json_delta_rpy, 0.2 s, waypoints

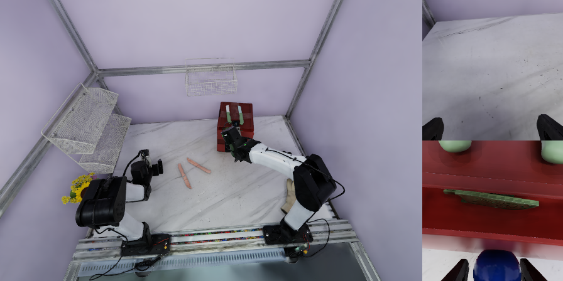R 411 -124 164, 77 -10 -63, -10 -99 4, 48. L 380 326 73, 90 8 -43, 5 -100 -7, 89. Camera -126 19 847, 63 -3 -78, -7 -100 -2

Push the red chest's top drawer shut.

{"right": {"position": {"x": -11.6, "y": 0.8, "z": 0.2}, "rotation": {"roll": 1.8, "pitch": -3.5, "yaw": -1.2}, "grip": 0.54}, "left": {"position": {"x": 0.3, "y": -0.8, "z": -0.2}, "rotation": {"roll": -0.6, "pitch": 0.2, "yaw": -0.1}, "grip": 1.00}}
